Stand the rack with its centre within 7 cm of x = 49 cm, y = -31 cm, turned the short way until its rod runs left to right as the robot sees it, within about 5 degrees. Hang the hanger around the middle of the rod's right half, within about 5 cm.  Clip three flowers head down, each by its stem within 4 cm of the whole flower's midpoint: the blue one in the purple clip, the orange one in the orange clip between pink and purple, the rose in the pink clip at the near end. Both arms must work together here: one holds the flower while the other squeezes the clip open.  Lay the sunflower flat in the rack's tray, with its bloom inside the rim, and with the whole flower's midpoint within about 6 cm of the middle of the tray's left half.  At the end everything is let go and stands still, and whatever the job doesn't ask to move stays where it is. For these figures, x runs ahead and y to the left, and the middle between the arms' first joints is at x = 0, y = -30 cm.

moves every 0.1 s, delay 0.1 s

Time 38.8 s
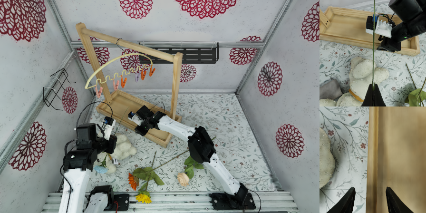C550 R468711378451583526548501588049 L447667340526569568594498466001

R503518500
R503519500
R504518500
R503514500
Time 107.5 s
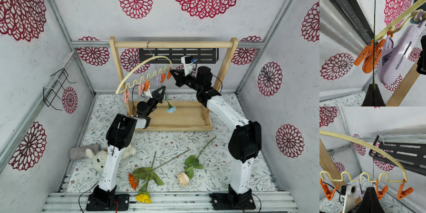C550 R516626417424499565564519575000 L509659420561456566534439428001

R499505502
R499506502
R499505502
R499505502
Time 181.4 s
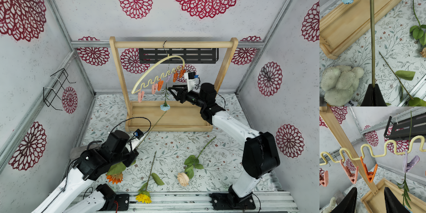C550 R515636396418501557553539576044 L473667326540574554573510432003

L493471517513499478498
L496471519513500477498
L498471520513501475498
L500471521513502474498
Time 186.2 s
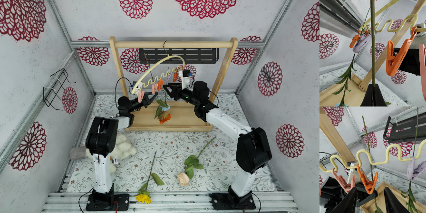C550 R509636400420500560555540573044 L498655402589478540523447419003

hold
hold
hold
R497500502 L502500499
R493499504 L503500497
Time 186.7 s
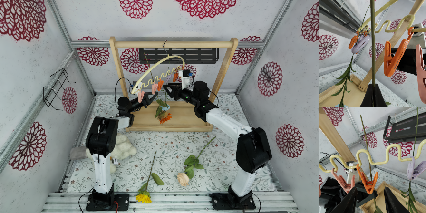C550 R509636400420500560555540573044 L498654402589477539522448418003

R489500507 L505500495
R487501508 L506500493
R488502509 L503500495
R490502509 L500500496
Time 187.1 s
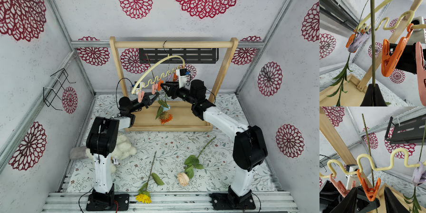C550 R505635402419500559554540574044 L501654401590477538521447418003

R492502508 L497498498
R496502505 L497498498
R496502504 L497498498
R496502505 L497498498
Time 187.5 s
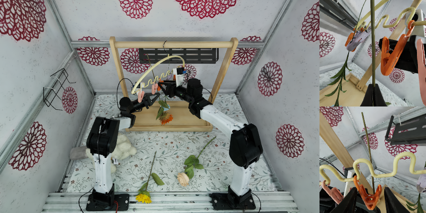C550 R503636405419500559554540574044 L501655401590477538521447418003

R494501506 L497496498
R493502506 L498493499
R495502504 L498492499
R498502502 L499494499
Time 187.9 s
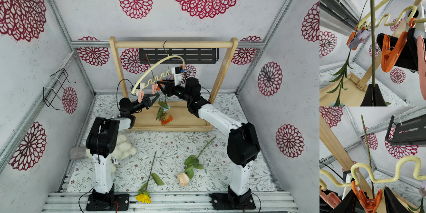C550 R501635406419500559554540574044 L501655400589477539522447418003

R500502501
hold
L500503501
L500503501
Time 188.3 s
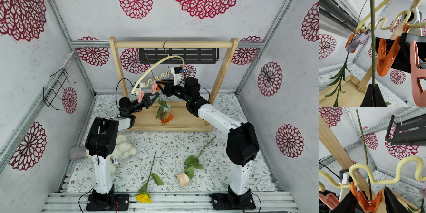C550 R500636406419500559554540574044 L500654400589477539523447418003

L500502500
hold
hold
hold
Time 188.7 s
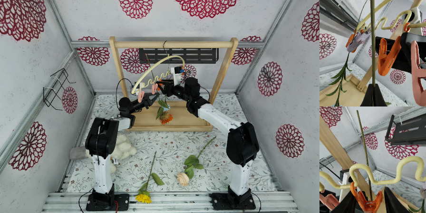C550 R500636406420500559554540574044 L500654400589477539523447418003

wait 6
R499501499499500500494
R498501497499500500494
R497501496505500496489
R497501496510500492491
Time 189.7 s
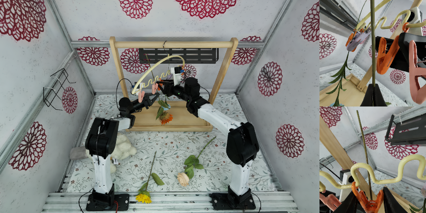C550 R500636406420500559555540574037 L500654400589477539523447418003

R498501495516500487488
R499502496519500484492
R498502494522500482489
R498501494523500481492
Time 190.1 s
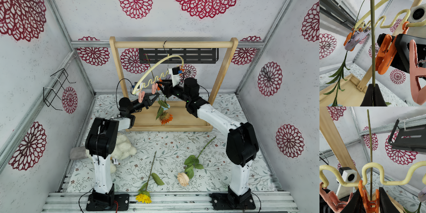C550 R499635406419500559558523578025 L500654400589477539523447418003

R499502495517500486495
R500502496511501490500
R500502495506500493500
R500502495504499495500
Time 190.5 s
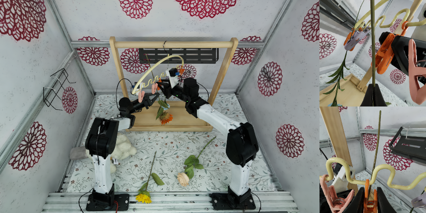C550 R499635406420500560560505580020 L500654400589477539523447418003

R499502494502499496500
R499502494502499497500
R499502494
R499502494
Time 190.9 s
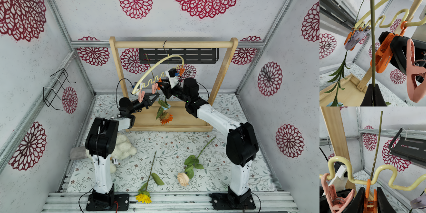C550 R499635406420500560560501580020 L500654400589477539523447418003

R499502495
R499501496
R499502498
R500502499
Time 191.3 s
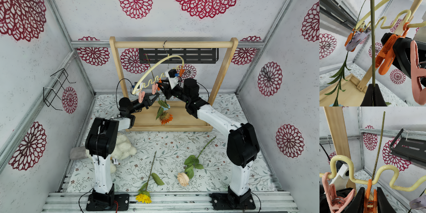C550 R499635405420500560560499580020 L500654400589477539523447418003

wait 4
L502499502
L504498504
L505497505
L504497505
L504496504
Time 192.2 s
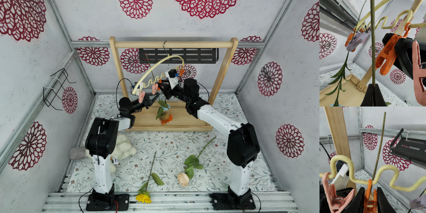C550 R499635405420500560560499580020 L500654400589477539523447418003

L504497504
L504498504
L504497504
L503498503
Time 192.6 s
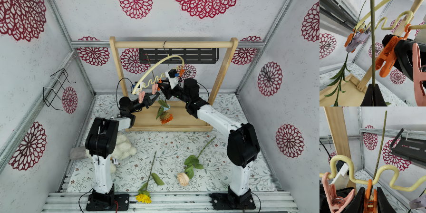C550 R499635405420500560560499580020 L501653400589477539522447418003

L501502503
L500504503
L500504503
L500502502
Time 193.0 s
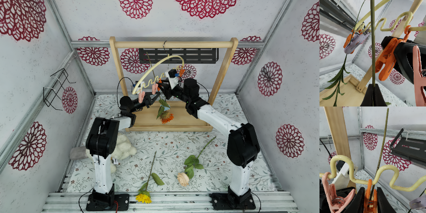C550 R499635405420500560560499580020 L502653401589477539522447418003

hold
L499498500
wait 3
L501496498
L503494496
L505493495
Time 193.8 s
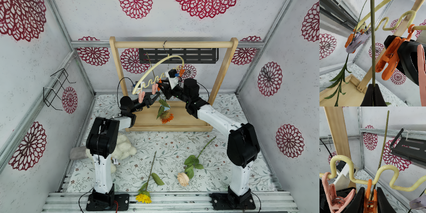C550 R499635405420500560560499580020 L502653401589477540523447418003

L507491494
L507490493
L506488493
L503487493
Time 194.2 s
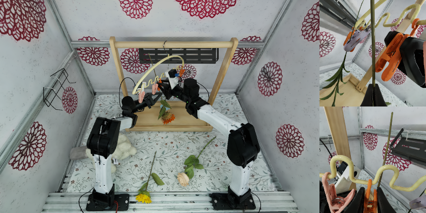C550 R499635405420500560560499580020 L504654401589478540523446419003

L502486493
L502486492
L502486492
L502486491
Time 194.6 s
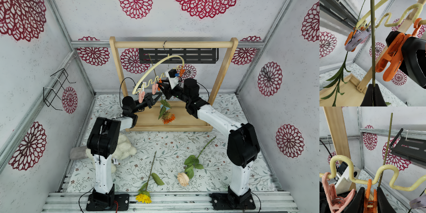C550 R499635405420500560560500580020 L504654402589478541524446419003

L502486491
L502487492
L501491493
L500498496
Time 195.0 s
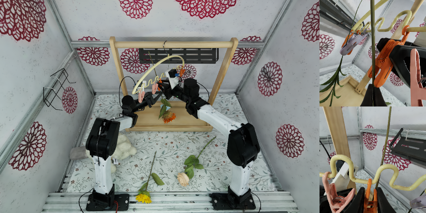C550 R499636405420501560560500580020 L504651400589478540523447419003

L500501498
hold
hold
hold
R499501500496499503500
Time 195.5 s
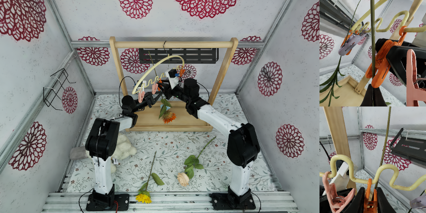C550 R499636405420501560560500580020 L504651400589477540523447419003

R500501501492499506500
R500502502489499508505
R501502502486500510505
R501502502490500507500
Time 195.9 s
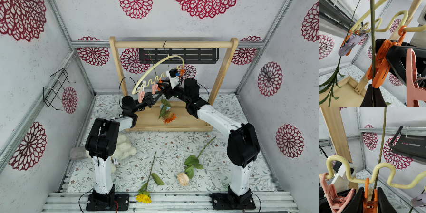C550 R499636405420501560560508580023 L504651399589477540523447418003

R499498501495499506500
R499496501498499504500
R499496501499499503500
R499496501
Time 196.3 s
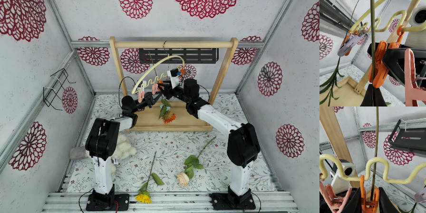C550 R500637405420503560560516579025 L505650399589477539522448418003

R499496501
R499496501
R499496501
R499496501
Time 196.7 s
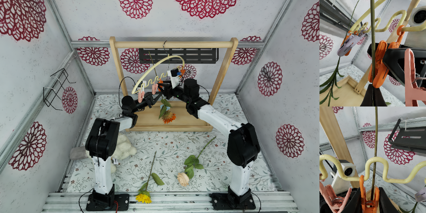C550 R500637405420503560559517579025 L505650399589477539522448418003

R499496501
R499496502
R499496501
R500496501
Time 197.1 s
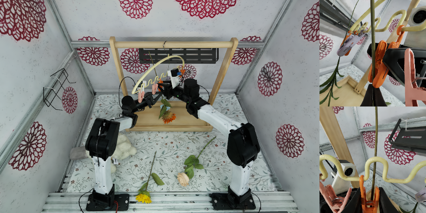C550 R500637405420502559559518579025 L505650399589477539522448418003

R500496501
R500496501
R500496501
R500496500
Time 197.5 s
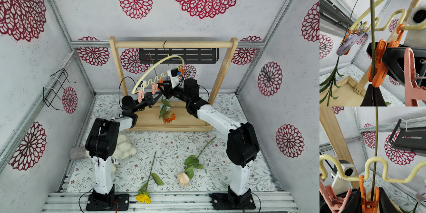C550 R499637405419502559559518579025 L505651399589477539522447418003

R501496500
R501496500
R501496500
R501496500
R501496500
R501497500
R501497500
R501497500
R502498501497501503500
R502499502494501506500
R503500503490501508506
R503501503488501510505
R503501503487501511507
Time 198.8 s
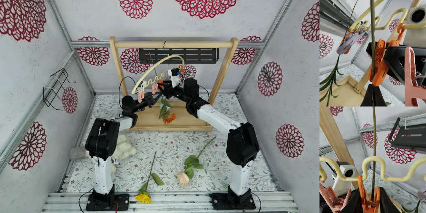C550 R500637406420502559558524578028 L505651399589478539523447418003

R503500503486500512500
R502500502490500509509 L500498500
R502500502494500506506 L500498500
R501500502497500504500 L500498500
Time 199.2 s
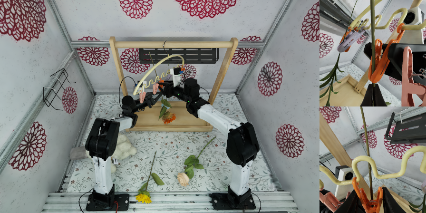C550 R500638406420502560556538574038 L505651399589478539523446419003

L500498500
L500498500
R501498501 L500498499
R501498501501500501505
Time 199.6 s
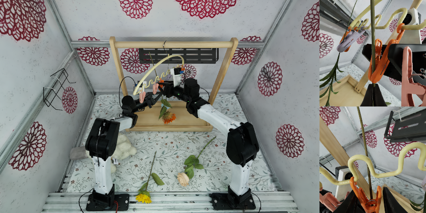C550 R500638406420502559555541573039 L505651399589478539523446419003

R501498501501501501505
R501498500
R500497499 L500498499
R500498499
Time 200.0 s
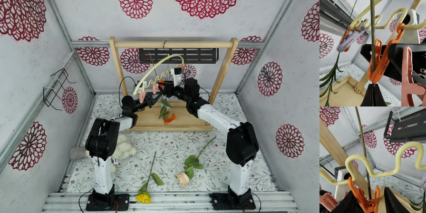C550 R500638407420502560555541573044 L505651399589478540523447419003

hold
R507499495
R513500490
R521500485
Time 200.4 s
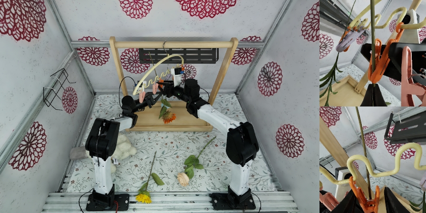C550 R500639406420501559554541573044 L505651399589478539523447418003

R526492482
R526484483
R526482488502502501500
R524488492
